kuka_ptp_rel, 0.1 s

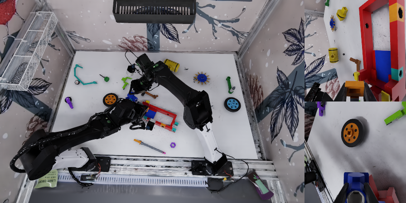R joints 41 132 123 -59 -32 9, 346 107 131, -9 63 -77, 58 -60 -55, 24. L joints -47 73 36 2 -1 80, 254 34 124, 57 -58 -58, -51 31 -81, 23. Camera -100 -22 908, 45 3 -89, 4 -100 -1

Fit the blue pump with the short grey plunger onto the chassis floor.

R: GRIP(0.0)
L: PTP_REL {A1 0.02, A2 -0.10, A3 -0.16, A4 0.15, A5 0.01, A6 0.03}
L: GRIP(0.0)
